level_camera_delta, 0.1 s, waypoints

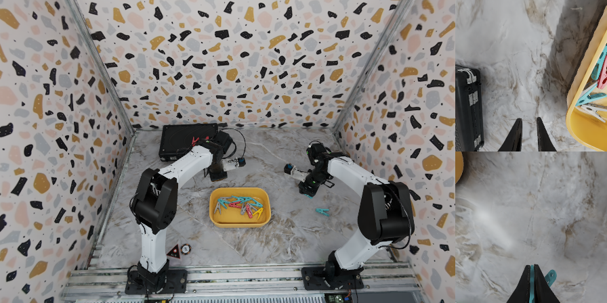R 330 803 453, -13 99 8, 58 1 82, 4. L -22 770 511, 10 96 27, 25 23 -94, 18. Camera 879, 1 77 64, 100 -2 0

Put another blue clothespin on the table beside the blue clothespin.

R528503508506509500496 L513490475498517501499
